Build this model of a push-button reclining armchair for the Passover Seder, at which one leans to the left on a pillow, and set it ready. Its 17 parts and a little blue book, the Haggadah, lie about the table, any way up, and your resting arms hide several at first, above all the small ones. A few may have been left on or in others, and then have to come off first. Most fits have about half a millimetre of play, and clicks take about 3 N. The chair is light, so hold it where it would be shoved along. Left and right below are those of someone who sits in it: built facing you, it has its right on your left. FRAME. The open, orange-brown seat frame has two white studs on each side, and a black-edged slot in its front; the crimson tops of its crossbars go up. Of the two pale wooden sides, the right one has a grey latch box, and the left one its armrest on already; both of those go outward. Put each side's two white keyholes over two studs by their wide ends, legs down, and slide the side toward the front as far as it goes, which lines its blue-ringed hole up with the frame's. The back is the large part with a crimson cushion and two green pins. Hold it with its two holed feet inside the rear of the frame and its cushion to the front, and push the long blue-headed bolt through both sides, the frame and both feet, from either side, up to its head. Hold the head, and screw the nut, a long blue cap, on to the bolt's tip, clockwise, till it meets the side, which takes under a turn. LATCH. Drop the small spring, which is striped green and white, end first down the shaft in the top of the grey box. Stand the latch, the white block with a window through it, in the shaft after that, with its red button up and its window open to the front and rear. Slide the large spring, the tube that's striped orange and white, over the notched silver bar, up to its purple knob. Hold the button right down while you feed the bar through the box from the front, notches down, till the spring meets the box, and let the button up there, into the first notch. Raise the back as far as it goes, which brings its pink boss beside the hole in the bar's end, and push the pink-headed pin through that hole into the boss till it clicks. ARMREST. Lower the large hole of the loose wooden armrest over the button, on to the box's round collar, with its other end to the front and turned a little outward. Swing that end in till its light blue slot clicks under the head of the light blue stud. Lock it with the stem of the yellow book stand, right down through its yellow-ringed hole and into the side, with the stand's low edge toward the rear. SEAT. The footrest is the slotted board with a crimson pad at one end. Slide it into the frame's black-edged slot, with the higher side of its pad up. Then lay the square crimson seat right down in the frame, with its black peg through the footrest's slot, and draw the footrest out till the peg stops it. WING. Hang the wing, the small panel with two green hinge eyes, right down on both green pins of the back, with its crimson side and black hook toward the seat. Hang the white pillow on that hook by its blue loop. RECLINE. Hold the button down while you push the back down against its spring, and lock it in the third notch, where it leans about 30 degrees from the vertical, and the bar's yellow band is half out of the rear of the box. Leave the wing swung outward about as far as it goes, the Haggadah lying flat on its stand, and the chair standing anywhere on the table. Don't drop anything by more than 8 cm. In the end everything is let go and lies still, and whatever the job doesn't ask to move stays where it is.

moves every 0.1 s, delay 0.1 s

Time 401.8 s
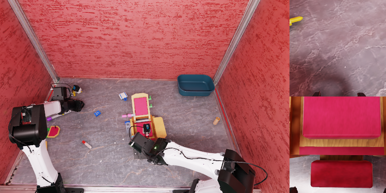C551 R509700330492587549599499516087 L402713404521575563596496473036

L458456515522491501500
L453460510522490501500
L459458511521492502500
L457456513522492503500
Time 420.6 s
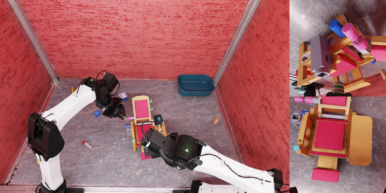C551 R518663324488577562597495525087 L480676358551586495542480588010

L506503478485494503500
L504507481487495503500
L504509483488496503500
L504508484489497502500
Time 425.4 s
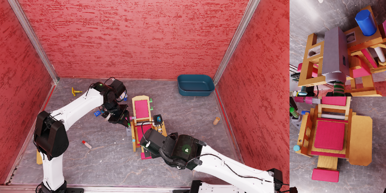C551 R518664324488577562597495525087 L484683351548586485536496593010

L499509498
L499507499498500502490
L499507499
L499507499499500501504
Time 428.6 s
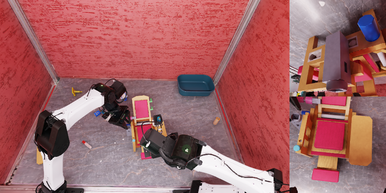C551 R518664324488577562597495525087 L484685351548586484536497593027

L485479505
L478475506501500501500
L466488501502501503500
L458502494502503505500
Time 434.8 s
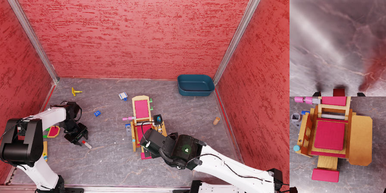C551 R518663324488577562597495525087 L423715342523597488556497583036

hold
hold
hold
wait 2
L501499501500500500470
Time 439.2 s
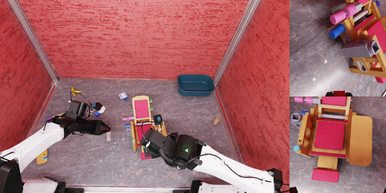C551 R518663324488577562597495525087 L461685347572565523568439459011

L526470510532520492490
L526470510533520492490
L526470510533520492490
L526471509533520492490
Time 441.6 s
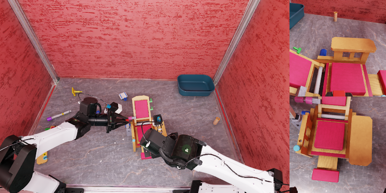C551 R518663324488577562597495525087 L484673351595529512514493401011

L502492501507502497490
L501493501506502498490
L501495501504501499490
hold
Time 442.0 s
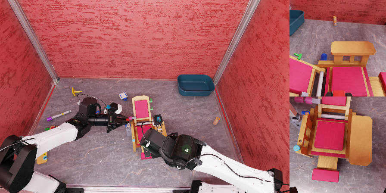C551 R518663324488577562597495525087 L484671351596526512512499401011

hold
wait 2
L499504501
L499507501
L499508501
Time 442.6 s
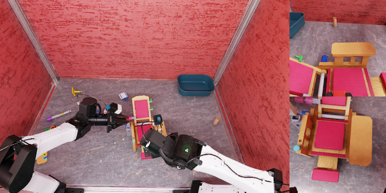C551 R518663324488577562597495525087 L485671352596525512512500401011

L499507501
L499503501
hold
hold
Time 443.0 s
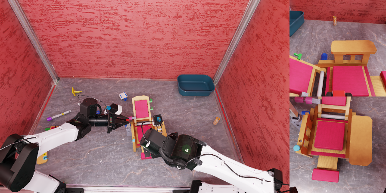C551 R518663324488577562597495525087 L485673352596526511512500401011

L499502500
L499503500
L500504500
L500504501
L500504501
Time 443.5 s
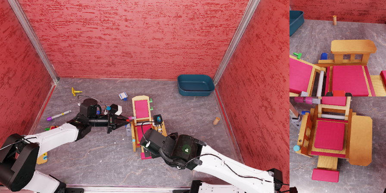C551 R518663324488577562597495525087 L485673352596526511512500401011

L499504501
L499503500
L499503500
L499502501
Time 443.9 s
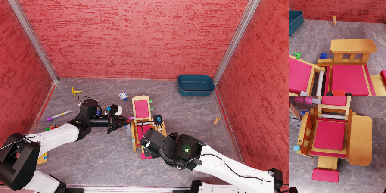C551 R518663324488577562597495525087 L485674351596525511511500401011

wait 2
L500501501
L500502501
L500503501
L500504501
L500505501
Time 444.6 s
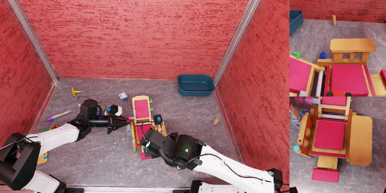C551 R518663324488577562597495525088 L485674351596525511511500401011

L500506501
L499506501
L499505501
L499505501
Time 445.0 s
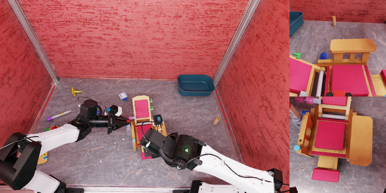C551 R518663324488577562597495525088 L485674351596524511511501401011

L499505501
L499505501
L499505501
L499505501
L499505501
L499505501
L499505501
L499505501
L500505500
L500505500
L500504500
L499504500
L500498500
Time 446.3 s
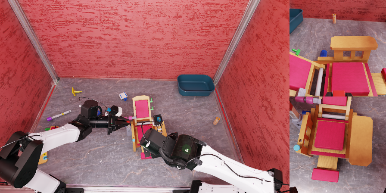C551 R518663324488577562597495525088 L485677352596526511512499401011

L500492499
L500492499
L499496500
L499500501
L499504501
L499508501
L499511502
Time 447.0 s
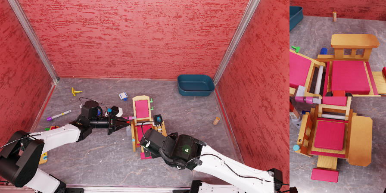C551 R518663324488577562597495525088 L485678352596526511512499401011

L499512502
L499509502
L499507502501501499490
L499508502
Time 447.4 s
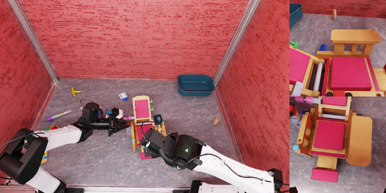C551 R518663324488577562597495525088 L485681352596527511512498401011

L499508502
L499505502
L499502502
L499500502
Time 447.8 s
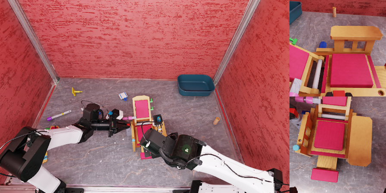C551 R518663324488577562597495525088 L485683352596527511512498401011

L499499502
L499499502
L499499502
L499498502
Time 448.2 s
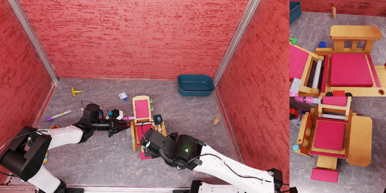C551 R518663324488577562597495525088 L485684352596527510511498401011

L499498502
L499498502
L500498502
L500498502
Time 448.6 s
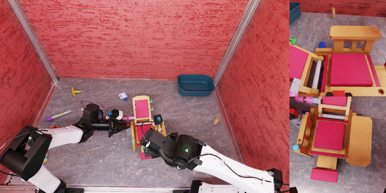C551 R518663324488577562597495525088 L484684352596526510511498401011

L500498502
L500498502
L500499501
hold
L500500500500500500490
hold
L500501500499500500518
L500501500499500500518
L500501500499500500515
L502501497
L503502496
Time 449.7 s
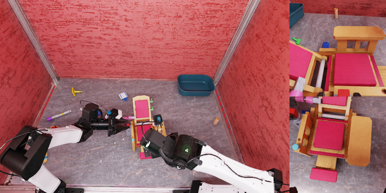C551 R518663324488577562597495525088 L484684353596526512512499401028

L503502496
L503502496
L502502497
L501501498
L501501498
L501501498
L501500498
L501500498
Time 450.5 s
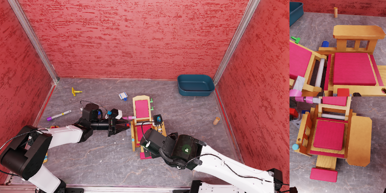C551 R518663324488577562597495525088 L484684353596526512512499401028

hold
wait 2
R504502503500502500500 L493497498
R508504506500505500500 L486495497
R516507511500510500500 L473492496501499500500
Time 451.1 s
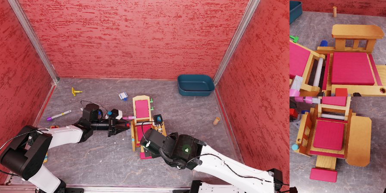C551 R519663324488577562597495524088 L483685352596527510512497401028

R521511514500513500500 L462489496502498501500
R528514519501517500500 L457492500502494506500
R532514522502520501500 L457498503501490510500
R534514525502522501500 L458506506499488514500
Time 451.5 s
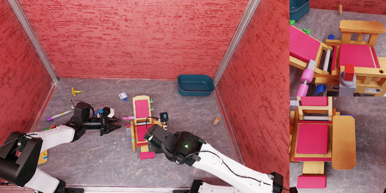C551 R526667329498578562599494510088 L473683354594529516517497402028

R534514527503523501500 L456509511499485516500
R525510521503518502500 L465507512499488514500
R524511521503518501500 L464505514500487516500
R526513523503519501500 L461505516500487518500
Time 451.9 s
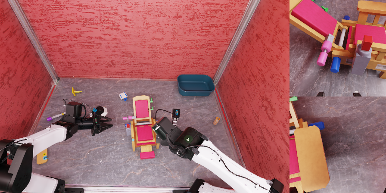C551 R537671336512577562599495487088 L461686356587541526530496405028

R523512520502517500500 L465502514501489515500
R525514520502518500460 L461502513500489517500
R527513522502519500460 L459504511498489518500
R524512518502516500475 L463502510499490516500
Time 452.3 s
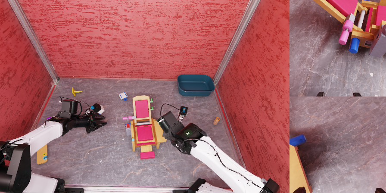C551 R545674342523577559595495469059 L452688361577554534541499409028

R527513519502518499500 L460503510498490518500
R528514520503519500500 L457506509496491519500
R525513518502516500500 L462504508496492517500
R529514519502518499500 L459507508494492518508
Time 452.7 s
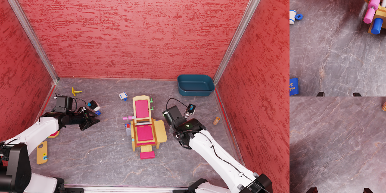C551 R554678347535576554587495451045 L441688365564566540549504413028

R529513521503519499500 L457511506492492520508
R525511518503517499500 L461510506493494517500
R528511520503518499500 L458509506492494518500
R530509522504519499500 L455510505490494520500
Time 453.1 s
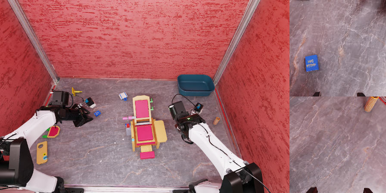C551 R564683352545576547577494436045 L431690368550577540555507417035

R526507520504517499500 L460507504491495518500
R527506523505518499500 L458507504490495518500
R529504524506520499500 L455508502489496519500
R525503522506518499500 L459507502490496517500
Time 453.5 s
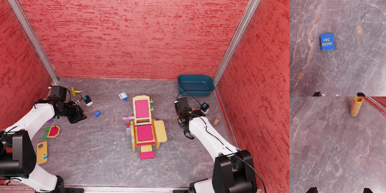C551 R573688357553576538564493423045 L421692372535587536558510419035

R530506521505519498500 L457508501488497517500
R531508521505519498500 L456508500487498518500
R528507520505517498500 L460506501488498516500
R531509520505519497500 L457507499486498517500
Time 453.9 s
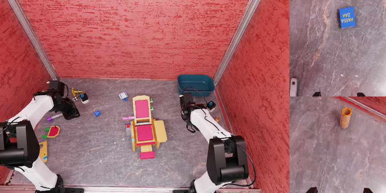C551 R581690363560574530550495414045 L412694375522593529559512420035

R531509521504520497500 L455507498484499518500
R527507519504518497500 L459505498486499516500
R528508517503518497500 L456507496484500516500
R528509513502518496500 L453507494481501517500
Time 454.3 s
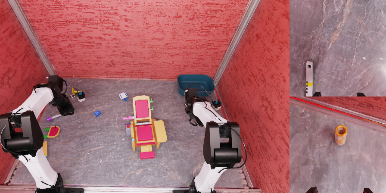C551 R591695370566573519531497405045 L400696380505598519558512420035

R523506510501514497500 L460505495484501514500
R522509506500512497500 L458506492482501515500
R521510503499511497500 L458505490480502515500
R517508503499509497500 L464503491482502512500
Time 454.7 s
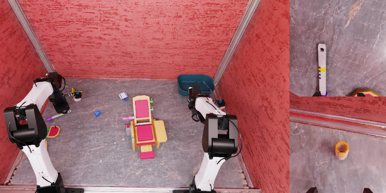C551 R598697374569572513519500402045 L390698383493599508557511418035

R515510501498506497500 L465505490482502511500
R512510497498503498500 L468504485481502510500
R510509498 L470502488483502509500
R508508498 L474505486485502508500
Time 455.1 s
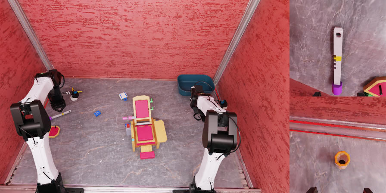C551 R602700376570571509512501401045 L380699387481598496554507416035

R504509496497500498500 L478506483486502506500
R502509495496500498500 L481506484488501505500
R502509494495500498500 L483505487490501504500
R502509493495500499500 L486505488492501503500
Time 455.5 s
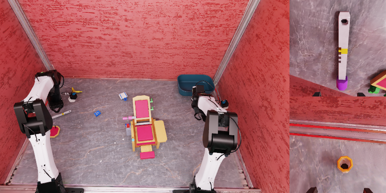C551 R603700377570571510511503401045 L376702386476596489553503415035

R502508493495500499500 L488506488493501502500
R502507493496500499500 L489508488494501502500
R502504495497500499500 L489510488494500502500
R501502496 L491510488495500502500
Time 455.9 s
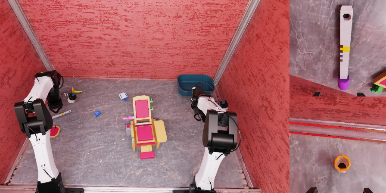C551 R604701376570571508511500401045 L374703386475596487552502415035

R501500498 L491507489495500501500
L492504490495500501500
L492501491496500501500
L492501492496500501500
